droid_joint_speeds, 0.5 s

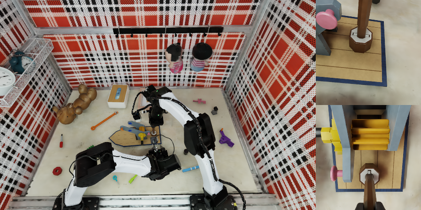R joints 33 125 114 -74 -11 -62, 362 -42 118, -2 20 -98, 100 7 0, 13. L joints -73 120 69 -15 -56 -71, 258 -62 48, 85 3 -52, 11 -98 14, 33. Camera -133 -64 879, 64 0 -77, -1 -100 -1

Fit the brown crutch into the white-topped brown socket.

[0.00, 0.01, -0.02, 0.02, 0.00, 0.00, 1.00, 0.00, 0.00, 0.00, 0.00, 0.00, 0.00, 0.65]
